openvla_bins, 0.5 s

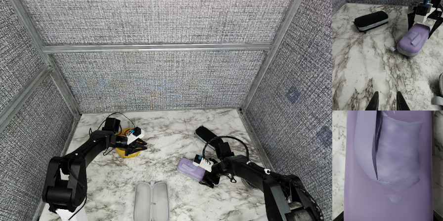R 191 328 846, -46 50 73, 43 -60 68, 83. L -108 177 830, 88 23 41, 14 71 -70, 21. Camera 864, 1 -69 -72

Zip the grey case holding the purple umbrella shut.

128 129 128 128 128 128 115 128 128 128 128 128 128 62
